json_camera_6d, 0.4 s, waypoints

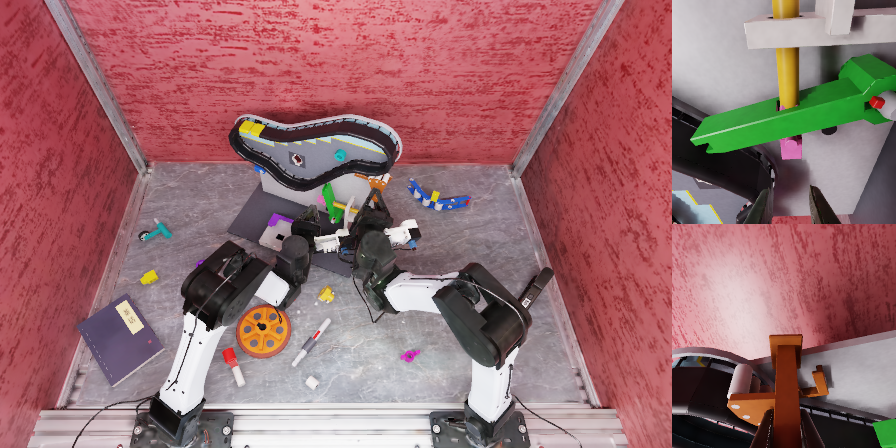R 86 -63 931, 13 -87 48, -29 43 86, 14. L -60 -30 1055, 19 -80 57, -4 57 82, 25. Camera 962, 3 -57 -82
{"right": {"position": [0.086, -0.063, 0.931], "rotation": [0.948, 0.251, 0.197, -0.291, 0.426, 0.857], "gripper": 0.014}, "left": {"position": [-0.060, -0.030, 1.055], "rotation": [0.981, 0.178, -0.078, -0.040, 0.575, 0.818], "gripper": 0.025}}

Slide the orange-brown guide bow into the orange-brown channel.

{"right": {"position": [0.082, -0.063, 0.937], "rotation": [0.950, 0.258, 0.178, -0.280, 0.442, 0.852], "gripper": 0.000}, "left": {"position": [-0.060, -0.030, 1.055], "rotation": [0.981, 0.178, -0.077, -0.040, 0.573, 0.819], "gripper": 0.025}}
